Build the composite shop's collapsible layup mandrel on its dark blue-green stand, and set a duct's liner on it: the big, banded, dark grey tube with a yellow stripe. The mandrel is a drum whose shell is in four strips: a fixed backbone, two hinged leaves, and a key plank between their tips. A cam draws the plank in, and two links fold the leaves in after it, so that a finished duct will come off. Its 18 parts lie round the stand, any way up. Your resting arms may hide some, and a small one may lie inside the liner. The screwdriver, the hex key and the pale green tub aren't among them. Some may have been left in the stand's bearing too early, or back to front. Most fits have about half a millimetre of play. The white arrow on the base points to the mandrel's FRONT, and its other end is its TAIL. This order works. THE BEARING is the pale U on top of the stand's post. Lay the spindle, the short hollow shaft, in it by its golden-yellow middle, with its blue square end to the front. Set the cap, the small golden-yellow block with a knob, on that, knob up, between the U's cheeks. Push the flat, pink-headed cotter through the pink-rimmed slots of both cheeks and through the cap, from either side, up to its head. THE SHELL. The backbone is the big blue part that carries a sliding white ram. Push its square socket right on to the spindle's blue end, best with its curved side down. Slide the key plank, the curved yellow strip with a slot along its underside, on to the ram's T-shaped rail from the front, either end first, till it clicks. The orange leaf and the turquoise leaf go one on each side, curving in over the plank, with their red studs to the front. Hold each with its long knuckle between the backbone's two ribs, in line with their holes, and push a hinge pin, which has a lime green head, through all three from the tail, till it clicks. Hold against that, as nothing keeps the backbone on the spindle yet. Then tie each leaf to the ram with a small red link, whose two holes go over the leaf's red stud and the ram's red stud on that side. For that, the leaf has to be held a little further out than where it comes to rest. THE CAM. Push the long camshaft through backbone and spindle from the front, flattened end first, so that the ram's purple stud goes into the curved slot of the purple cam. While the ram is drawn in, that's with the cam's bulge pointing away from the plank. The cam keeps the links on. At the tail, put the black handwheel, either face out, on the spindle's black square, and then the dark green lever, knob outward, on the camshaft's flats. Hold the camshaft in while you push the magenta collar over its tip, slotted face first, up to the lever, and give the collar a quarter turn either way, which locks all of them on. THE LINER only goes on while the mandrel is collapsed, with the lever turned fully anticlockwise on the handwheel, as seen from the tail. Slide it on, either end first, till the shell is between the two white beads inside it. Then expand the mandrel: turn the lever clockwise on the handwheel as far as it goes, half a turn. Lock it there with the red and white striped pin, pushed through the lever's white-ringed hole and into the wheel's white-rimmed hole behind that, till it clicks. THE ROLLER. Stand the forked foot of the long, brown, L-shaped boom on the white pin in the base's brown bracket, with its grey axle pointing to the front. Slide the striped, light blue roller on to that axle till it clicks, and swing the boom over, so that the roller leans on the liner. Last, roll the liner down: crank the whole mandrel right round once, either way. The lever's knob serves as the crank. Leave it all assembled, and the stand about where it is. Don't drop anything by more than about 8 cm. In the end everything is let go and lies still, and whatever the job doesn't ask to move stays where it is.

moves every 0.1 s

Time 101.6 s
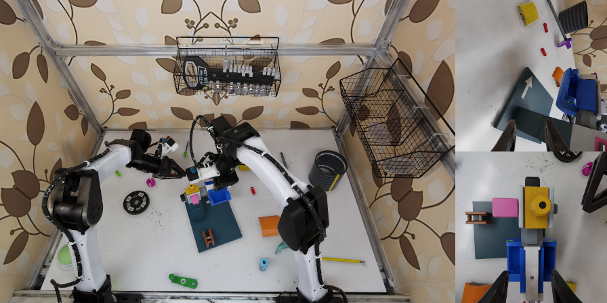C552 R486681356462593500466486593043 L457700375583556499552422465028

R514504506505501491500
R512503505505501492500
R510502504504500494500
R507501503503500495500
R505500502502500497500
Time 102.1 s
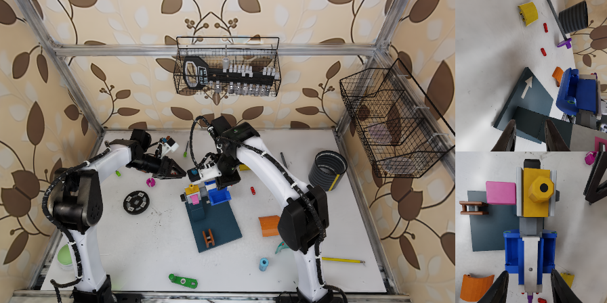C552 R489682357468595503465485592043 L457700375583556499552422465028

R503500501
hold
hold
R499498499
R499499499
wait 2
